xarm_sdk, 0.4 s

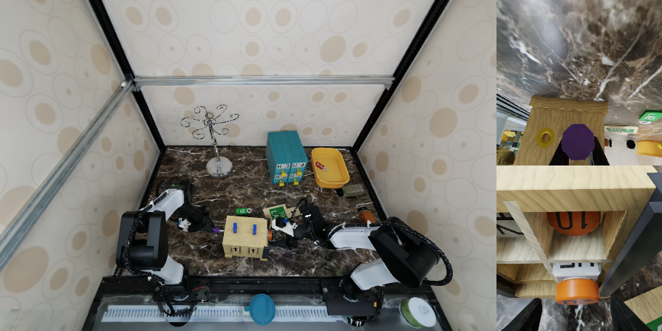R 185 -39 58, 5 86 -51, 100 -8 -3, 62. L 209 217 74, -13 -55 -83, 99 -8 -10, 17. Camera -137 68 883, 65 0 -76, 0 -100 1
right.set_servo_cartesian([185.1, -39.3, 57.9, -176.9, -59.0, 82.7])
right.set_gripper_position(568)
left.set_servo_cartesian([209.3, 216.6, 73.6, -173.3, 33.6, 88.9])
left.set_gripper_position(160)

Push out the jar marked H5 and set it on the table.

right.set_servo_cartesian([188.6, -36.5, 59.1, -178.0, -58.9, 82.9])
right.set_gripper_position(432)
left.set_servo_cartesian([209.2, 216.5, 73.6, -173.4, 33.7, 89.0])
left.set_gripper_position(0)
